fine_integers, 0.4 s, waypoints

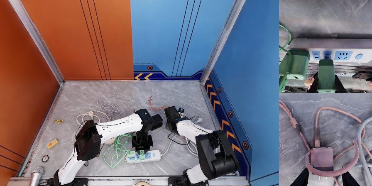R 307 -280 40, 42 -23 -88, -46 -89 1, 57. L 141 -72 84, -34 1 -94, 9 -100 -4, 25. Camera -124 -61 875, 65 0 -76, 0 -100 0
30722,-28045,4046,28453,-6982,7254,5664,14117,-7236,8402,-30671,-1434,5413,2525

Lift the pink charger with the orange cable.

31617,-27949,2594,28662,-6674,7346,5742,14548,-7370,8919,-30955,-1371,5346,1402
